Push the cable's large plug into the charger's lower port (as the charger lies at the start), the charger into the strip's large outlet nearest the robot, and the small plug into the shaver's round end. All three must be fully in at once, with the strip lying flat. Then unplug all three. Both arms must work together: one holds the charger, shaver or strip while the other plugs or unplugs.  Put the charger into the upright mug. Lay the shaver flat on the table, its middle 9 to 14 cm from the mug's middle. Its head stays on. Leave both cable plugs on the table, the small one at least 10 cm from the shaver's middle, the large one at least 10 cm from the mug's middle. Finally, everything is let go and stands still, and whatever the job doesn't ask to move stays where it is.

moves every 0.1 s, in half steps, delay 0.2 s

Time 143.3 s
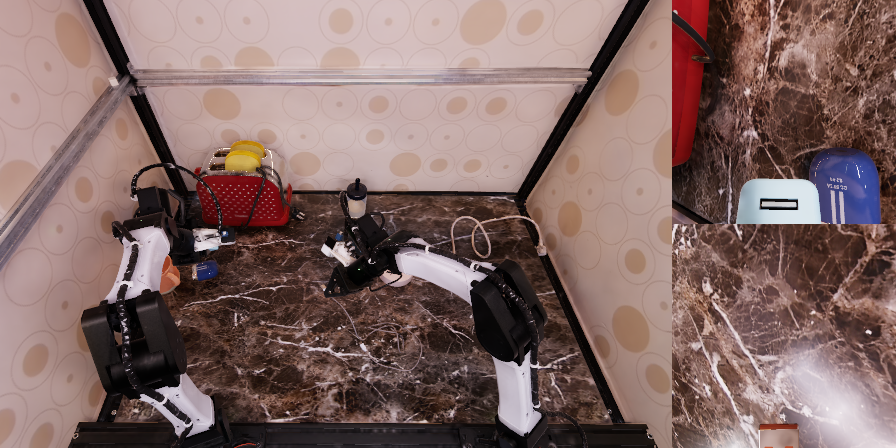C550 R495699359436576493562557554013 L417682384514586549515547413027

R490548517521492466490 L430526468453486508490
R491546519518492470490 L438526469457488506490
R491548521520492468490 L434526465455488506490
R491550521521490466490 L432526463453488506490
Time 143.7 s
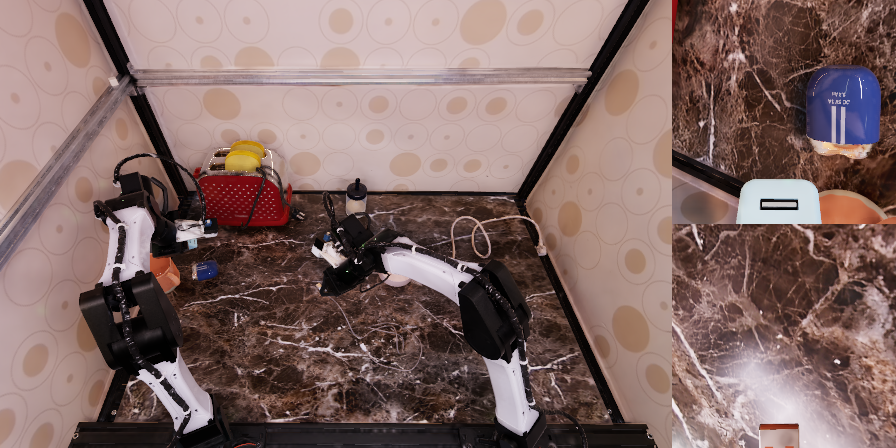C550 R492702361446584501566541563013 L403681385503593537521536409027

R491546519518492468490 L440526468457490504490
R489548521523492465490 L442534464459490503490
R493550519523492465490 L451540459462492499490
R496546518518492468490 L463538463466496497490
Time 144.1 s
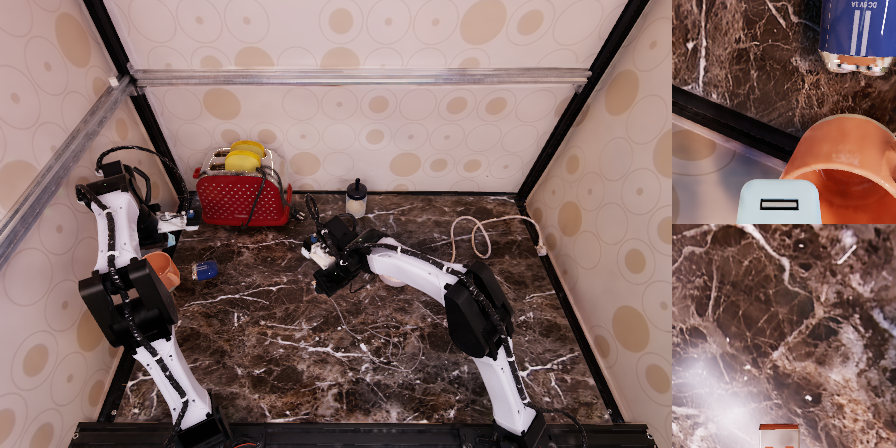C550 R489705365457590510567524571013 L390680385495596526527527408027

R498554518518494470490 L472538468470500496490
R500558518516494472490 L486536472474502495490
R500552514511496477490 L495532475479504493490
R499552508506498483490 L503530476481504491490
